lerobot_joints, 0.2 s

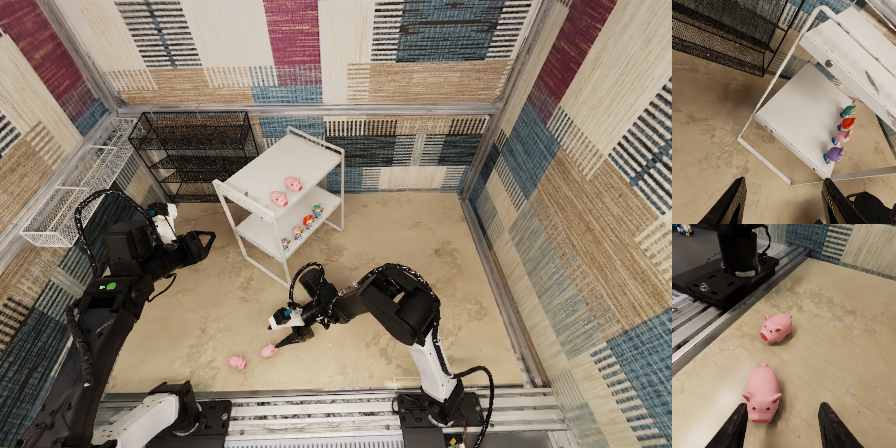R joints 48 119 55 19 -57 -46, 184 105 48, -37 85 -37, 90 43 9, 51. L joints 0 58 60 -31 20 -21, 330 254 299, 81 -32 -48, -7 -88 47, 53. Camera -117 -60 898, 63 -1 -78, -3 -100 -1
{"right_j1.pos": 47.9, "right_j2.pos": 119.2, "right_j3.pos": 55.1, "right_j4.pos": 19.5, "right_j5.pos": -57.3, "right_j6.pos": -46.1, "right_grip.pos": 55, "left_j1.pos": 0.5, "left_j2.pos": 58.1, "left_j3.pos": 59.5, "left_j4.pos": -31.2, "left_j5.pos": 19.6, "left_j6.pos": -20.8, "left_grip.pos": 56}

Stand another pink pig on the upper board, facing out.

{"right_j1.pos": 48.0, "right_j2.pos": 121.0, "right_j3.pos": 54.8, "right_j4.pos": 16.5, "right_j5.pos": -59.3, "right_j6.pos": -46.2, "right_grip.pos": 55, "left_j1.pos": 0.5, "left_j2.pos": 58.1, "left_j3.pos": 59.5, "left_j4.pos": -31.2, "left_j5.pos": 19.6, "left_j6.pos": -20.8, "left_grip.pos": 57}
